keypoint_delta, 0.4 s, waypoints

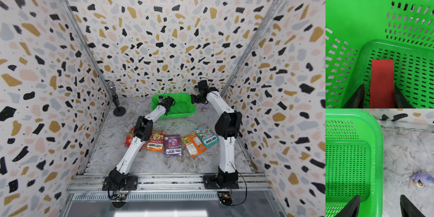R 294 649 626, -5 88 47, 99 0 11, 56. L -5 762 642, -25 71 66, 94 2 34, 40. Camera 791, 1 77 64, 100 -2 0

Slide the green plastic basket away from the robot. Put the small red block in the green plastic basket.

R466476434511505505514480527 L503461486498492510490489505
